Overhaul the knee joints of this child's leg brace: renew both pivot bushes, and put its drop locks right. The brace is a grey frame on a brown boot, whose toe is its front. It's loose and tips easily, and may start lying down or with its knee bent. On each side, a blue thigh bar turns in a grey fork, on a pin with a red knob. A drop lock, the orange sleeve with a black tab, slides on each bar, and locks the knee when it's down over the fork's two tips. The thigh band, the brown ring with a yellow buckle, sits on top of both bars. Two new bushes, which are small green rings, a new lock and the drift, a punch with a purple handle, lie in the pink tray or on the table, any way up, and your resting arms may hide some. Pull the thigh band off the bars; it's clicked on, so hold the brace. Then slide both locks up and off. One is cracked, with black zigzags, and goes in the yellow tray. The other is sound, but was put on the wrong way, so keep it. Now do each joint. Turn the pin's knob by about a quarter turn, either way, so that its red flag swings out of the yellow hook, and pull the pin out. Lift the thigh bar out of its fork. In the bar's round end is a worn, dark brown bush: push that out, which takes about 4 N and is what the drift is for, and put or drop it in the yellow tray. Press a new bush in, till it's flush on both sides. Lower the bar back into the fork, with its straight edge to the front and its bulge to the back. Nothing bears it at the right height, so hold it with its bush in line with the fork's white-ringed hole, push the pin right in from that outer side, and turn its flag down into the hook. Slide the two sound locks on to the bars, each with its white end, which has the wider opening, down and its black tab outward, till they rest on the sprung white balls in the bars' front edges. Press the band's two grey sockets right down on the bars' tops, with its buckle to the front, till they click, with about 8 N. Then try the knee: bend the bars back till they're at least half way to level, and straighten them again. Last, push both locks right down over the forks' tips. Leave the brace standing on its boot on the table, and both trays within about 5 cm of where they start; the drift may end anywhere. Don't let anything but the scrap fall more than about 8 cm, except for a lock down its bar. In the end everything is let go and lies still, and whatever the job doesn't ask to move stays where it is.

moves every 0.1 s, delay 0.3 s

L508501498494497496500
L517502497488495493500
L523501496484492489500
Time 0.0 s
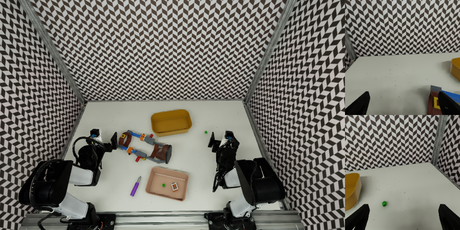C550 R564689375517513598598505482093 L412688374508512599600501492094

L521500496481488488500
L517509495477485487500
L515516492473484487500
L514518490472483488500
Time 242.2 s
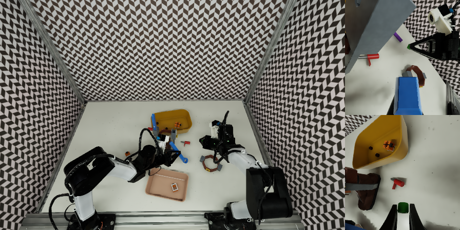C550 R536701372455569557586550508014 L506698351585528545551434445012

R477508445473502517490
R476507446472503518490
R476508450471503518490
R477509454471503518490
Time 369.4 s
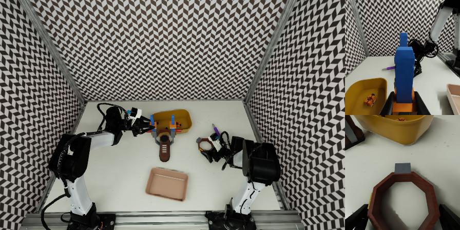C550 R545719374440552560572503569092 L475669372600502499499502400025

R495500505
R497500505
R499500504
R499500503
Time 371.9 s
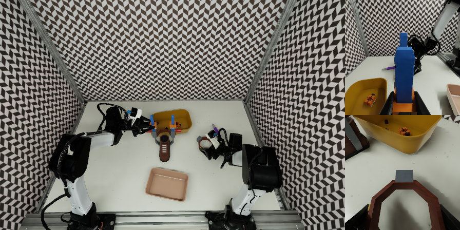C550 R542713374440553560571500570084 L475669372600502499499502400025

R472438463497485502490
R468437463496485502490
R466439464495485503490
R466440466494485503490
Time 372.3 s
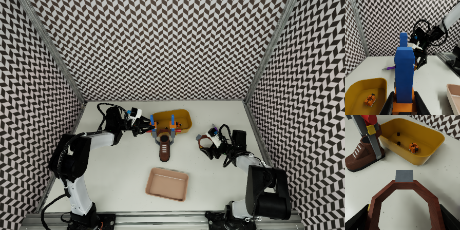C550 R538696367437552557565496576084 L475669372600502499499502400025

R464440471494485502490
R462439474494486502490
R460438478495486502490
R461440482495487502490
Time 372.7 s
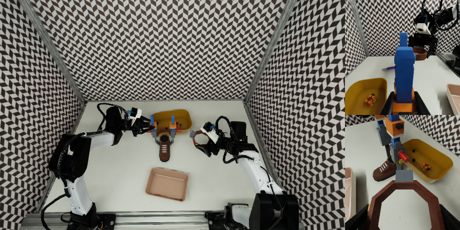C550 R528675360429552548553495584084 L475669372600502499499502400025

R461445490494488501490
R460450495493488500490
R458456502493488499490
R457459507494487499490
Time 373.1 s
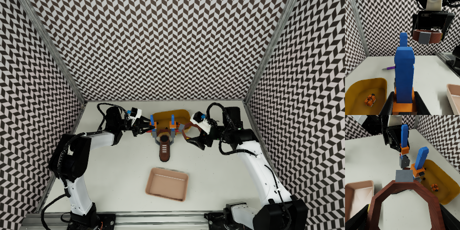C550 R514654357421550536538493592084 L475669372600502499499502400025

R462471512495488498490
R467482514495488498490
R477490509495490498490
R479497510496490499490
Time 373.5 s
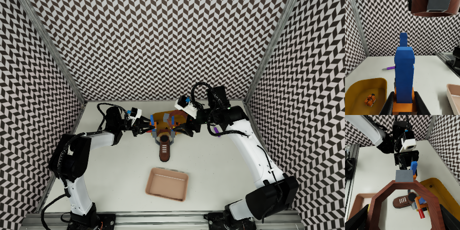C550 R497639361417550523524495597084 L475669372600502499499502400025

R481499509497489500490
R482499508498489501490
R486503504498490502490
R491504499498491502490
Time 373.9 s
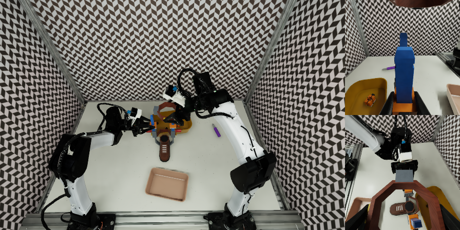C550 R488637369417553515515497599084 L475669372600502499499502400025

R493501496499492503490
R494498497500493503490
R495495494500494503490
R496495493499495503490
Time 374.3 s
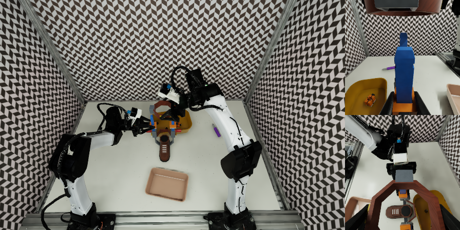C550 R483642375417555509509498600084 L475669372600502499499502400025

R497497491499495503490
R498498491499496503490
R498501492498496503490
R498502493498496503490
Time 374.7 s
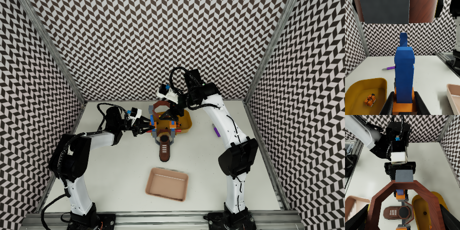C550 R482643376417555507506497600084 L475669372600502499499502400025

R498496493500496504490
R498494493500496504490
R498493493500497504490
R498492493500497504490
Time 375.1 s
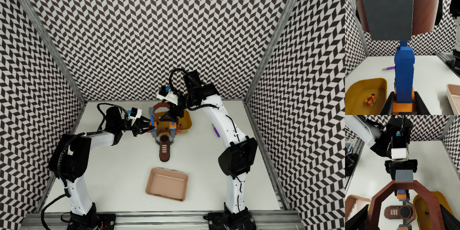C550 R482646376417555505505498600084 L475669372600502499499502400025

R499492493500497504490
R499491492500497504490
R499491493500497503490
R500492494
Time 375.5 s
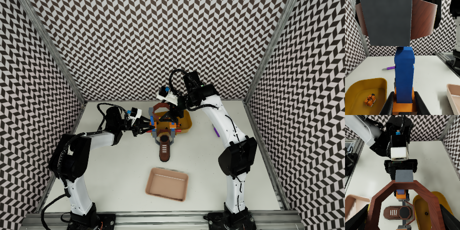C550 R482647376417555505505498600084 L475669372600502499499502400025

R501492495
R501493497
R502494497
R502494498
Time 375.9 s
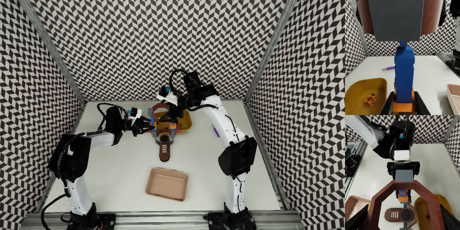C550 R481646375415553502502499600084 L475669372600502499499502400025

R502496498
R501496499
R501497499
R501498500
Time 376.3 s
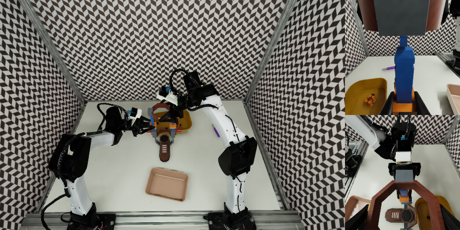C550 R481645374415552502502499600084 L475669372600502499499502400025

hold
hold
hold
hold
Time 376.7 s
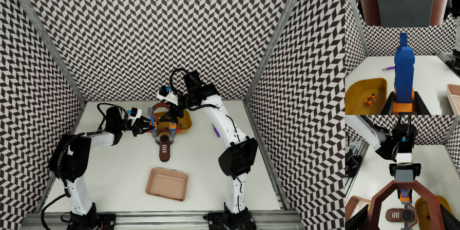C550 R481644374415552502502499600084 L475669372600502499499502400025

R501503502
R502505502500501500490
R502507502
R501509501
R501510503
R500511504
R500509505
R500507505
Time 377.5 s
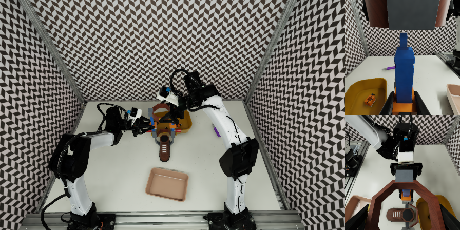C550 R482645373415552502502499600084 L475669372600502499499502400025

R500505504
R500505504
R500505504
R500504504
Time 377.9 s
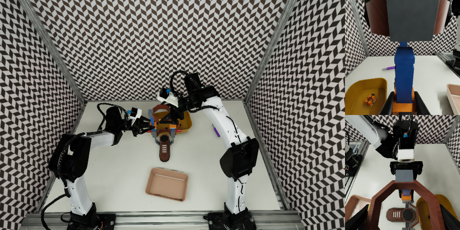C550 R482646373415552502502499600084 L475669372600502499499502400025

R500504503
R501503502
R501506502
R501508502
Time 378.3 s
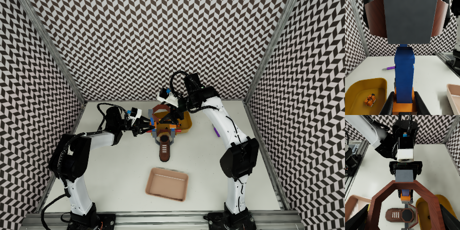C550 R482647373415552502502499600084 L475669372600502499499502400025

R501511501
R501511502
R502513502500502499490
R503515502499502497490
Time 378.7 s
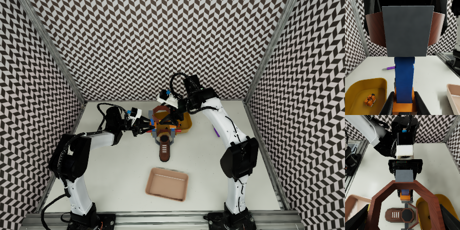C550 R482649374415552502502499600084 L475669372600502499499502400025

R504517502497503495490
R505523503495504493490
R506530503493504491490
R508536503492505489490
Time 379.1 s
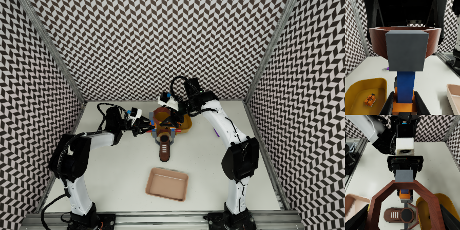C550 R482652374415552503502498600084 L475669372600502499499502400025

R509542503490505488490
R511548502489506486490
R512553502487507484490
R514557502486507482490
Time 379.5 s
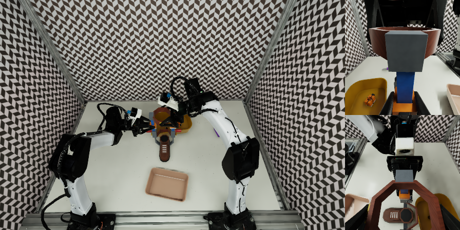C550 R482652374414552503502497600084 L475669372600502499499502400025

R512551502487506484490
R512549502487506484490
R512549502487506484490
R512549502487506484490
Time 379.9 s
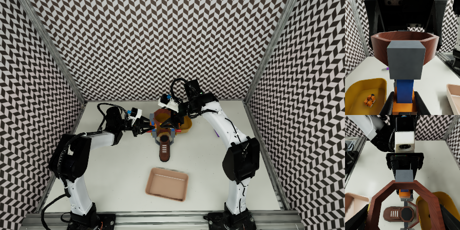C550 R482654374415553503503498600084 L475669372600502499499502400025

R509538502489505488490
R505528502492504492490
R503520502494503494490
R501512502496502497490
R500506501498501499490
R498500501499500501490
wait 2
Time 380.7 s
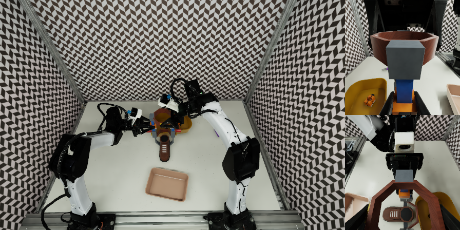C550 R482654374415553504503497600084 L475669372600502499499502400025

hold
hold
hold
hold
hold
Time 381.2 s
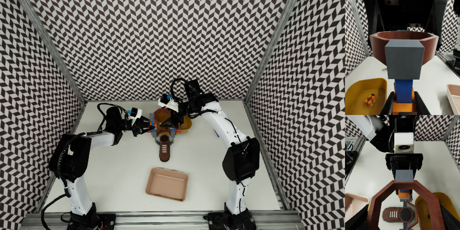C550 R482654374415552504503497600084 L475669372600502499499502400025

hold
hold
hold
R501503495498498499514
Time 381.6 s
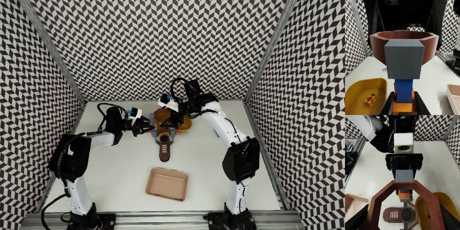C550 R482654374415552504503498600084 L475669372600502499499502400025

R502506490496497498510
R509501488495496498509
R515497488495497498500
R522491489495498498500
R526490488494498498500
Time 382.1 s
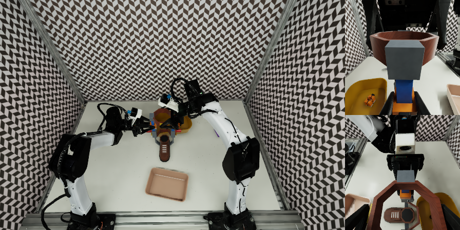C550 R482654373415552502502499600092 L475669372600502499499502400025

R527484493497499499500
R526479498499499501500
R522480507503499504500 L500501500494500500490
R518484514505500506500 L500501500489500500490
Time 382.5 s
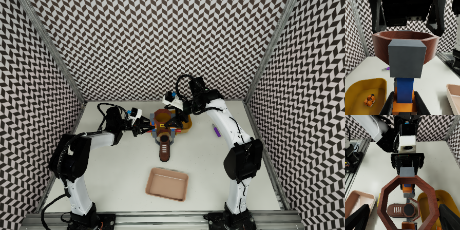C550 R488649372414552501501500600093 L475669372600502499499502400025

R517496519506500508500 L499501503483500500490
R517503524508500509500 L498500507480500500490
R520516525509501510500 L499501510477500500490
R523529524507502511500 L499501512475501500490
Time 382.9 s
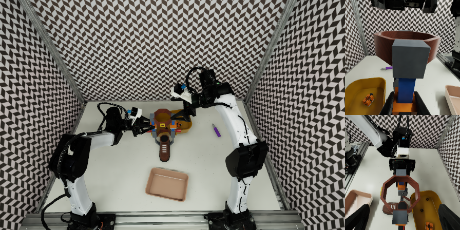C550 R495639375411546506503492600093 L475669372600502499499498400025

R516524515506502508500 L500501509481502500490
R514517508507502507460 L500501508482502500490
R511513503507502507460 L499501507483502500490
R512517499504503507470 L499501507483502500490
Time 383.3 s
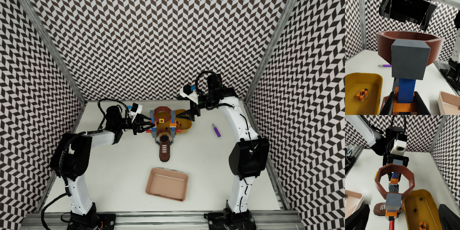C550 R501647383408537510507491599093 L475669375600502501501479402025

R511526497500504507491 L499502508482502500490
R507530494497504507495 L500502509480502500490
R503520494498503505500 L500502507484502500490
R499514488498502503500 L500502506484502500490
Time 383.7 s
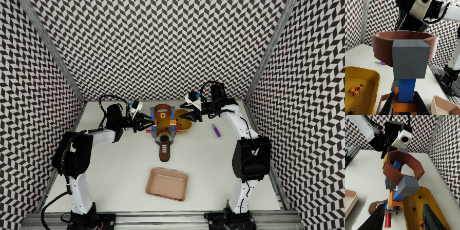C550 R505656384406530512510490599048 L475669378600502501501464407025

R497509484498500502500 L500502505486502500490
R495512479496499501500 L500502506486503500490
R495511481496499500500 L500501505488503500490
R495508487497500499500 L500502506485503500490
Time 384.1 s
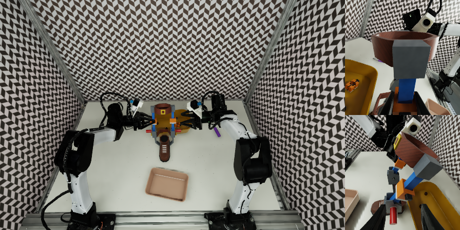C550 R506666381405527513512496599045 L475669380600501501502451413025

R496502491 L500503507482503499490
R498499495 L500504508479503499490
R499499496 L499505508479502499490
R499501495 L499502504485503499490
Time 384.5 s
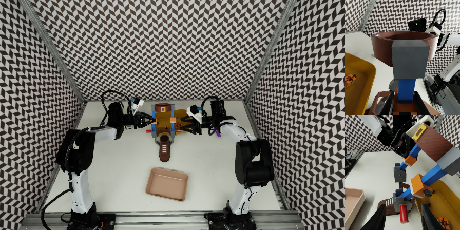C550 R505669376404526511512501599045 L475670382600501501501439421025

R499501495 L500501503487503499490
R499501496 L501501504488503499490
R499501498 L500500504490503500490
R500503500 L500501504493503500490
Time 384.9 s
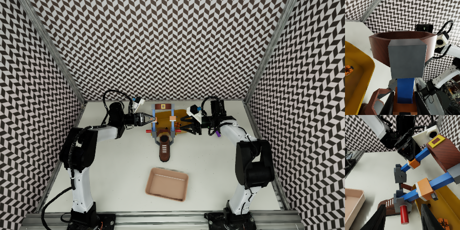C550 R505669376404526511512500599045 L474672385600501501501424435025

R501504500 L500501504495503500490
R501504501 L500501503497503499490
R501503500 L500500502
L499498501
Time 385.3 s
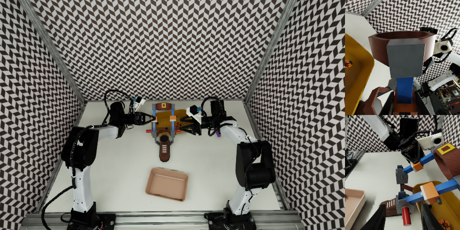C550 R504668375404526511511499599045 L474674387600501501501418443025

L499496500502502499490
L500496500503502499490
L500496500503502499490
L500497500503502500490
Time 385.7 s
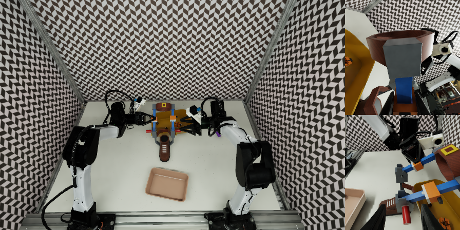C550 R505669375404527512512500599045 L474675387600501501501415448025

L499497500
L499498501
hold
hold
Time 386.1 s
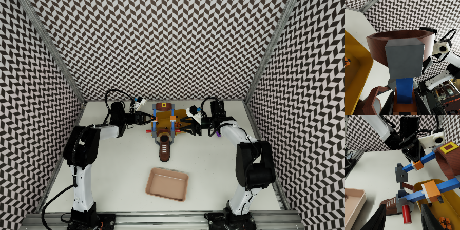C550 R505669375405527512512501599045 L475674387600500498499416446025

hold
hold
hold
hold
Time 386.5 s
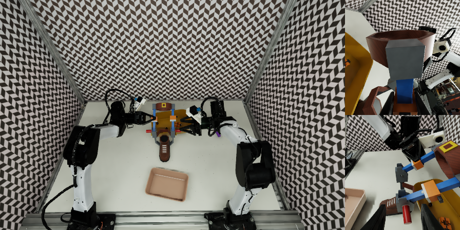C550 R505669375405527512512501599045 L475674387600500498499416445025

hold
hold
hold
L500499500505499500490
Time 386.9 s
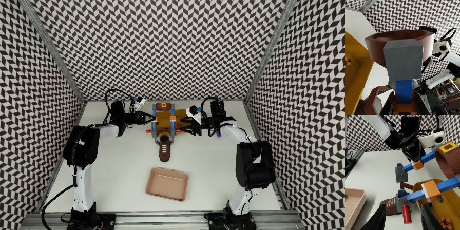C550 R505669375405527512512501599045 L474674387600500498499416446025

L500499500510499500490
L501497497516499500490
L502494494520500500490
L502492492524499500490
L502492490526499500490
